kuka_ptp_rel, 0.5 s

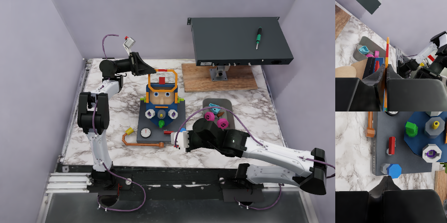R joints 65 60 49 -29 1 -40, 151 -38 179, 33 68 -65, 87 4 49, 0. L joints -4 120 83 79 78 -86, 428 102 295, 9 -99 12, -72 2 70, 5. Camera -164 42 956, 49 -1 -87, -1 -100 1

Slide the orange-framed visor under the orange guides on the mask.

R: PTP_REL {A1 0.06, A2 0.07, A3 0.07, A4 0.43, A5 0.30, A6 0.07}
L: PTP_REL {A1 0.51, A2 2.43, A3 0.89, A4 3.75, A5 0.57, A6 -2.60}
L: GRIP(0.0)
